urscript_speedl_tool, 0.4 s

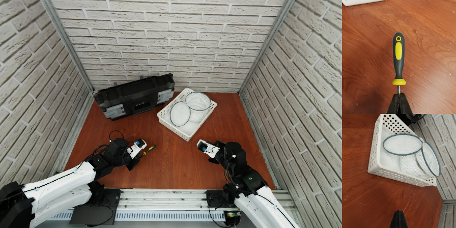R 205 655 335, -31 46 83, 45 -70 56, 0. L -139 748 306, 53 72 44, 64 0 -77, 4. Camera 816, 2 79 62, 100 -3 0

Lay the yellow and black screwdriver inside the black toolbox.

speedl(in_tool([0.000, 0.000, 0.000, 0.00, 0.00, 0.00]), a=5) # right
rq_move(255) # right
speedl(in_tool([-0.001, 0.000, 0.000, 0.00, 0.00, 0.00]), a=5) # left
rq_move(255) # left
